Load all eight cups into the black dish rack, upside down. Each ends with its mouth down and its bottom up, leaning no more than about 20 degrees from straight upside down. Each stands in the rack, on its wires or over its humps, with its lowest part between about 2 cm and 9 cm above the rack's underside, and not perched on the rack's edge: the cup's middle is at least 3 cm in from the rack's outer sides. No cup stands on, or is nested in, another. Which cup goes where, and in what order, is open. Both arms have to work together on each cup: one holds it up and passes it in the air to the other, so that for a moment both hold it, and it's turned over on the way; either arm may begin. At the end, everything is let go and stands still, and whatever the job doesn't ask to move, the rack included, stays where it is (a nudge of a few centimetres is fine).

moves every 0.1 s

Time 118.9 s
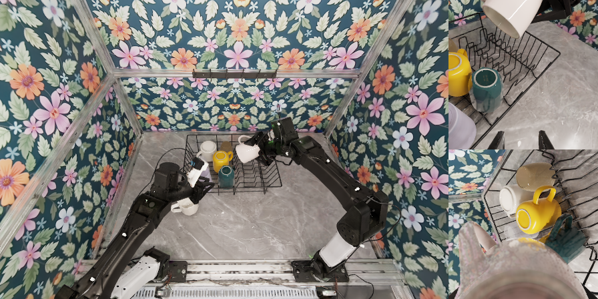C551 R529663384443566548560574469080 L489668342569553550568480429030

R524522548515486454490 L456572482459489548500
R524522547513483454490 L454566475461494548500
R525524545512482453490 L453557472462498548500
R525527543510482454490 L454550470463502546500
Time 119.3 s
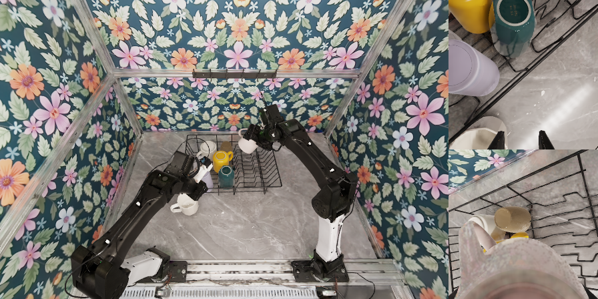C551 R533667402466578553589545492080 L480682343536587533578491439030

R526529539508482455490 L456544468464504544500
R525530532506484460490 L460534467469505537500
R524530526504486465490 L464526467473505531500
R520533512501491475490 L471517469479503521500
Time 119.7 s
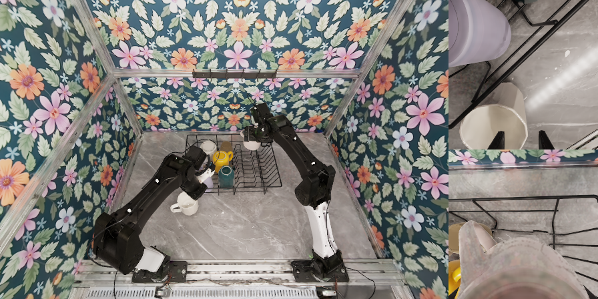C551 R537677413486583555599510510080 L473690341509599512577501436030

R515533505501496485490 L477512472484502515500
R510523501500499492490 L483509474487500510500
R507507501502501497490 L485508476488500508500
R504483506507501501490 L487508478488499507500
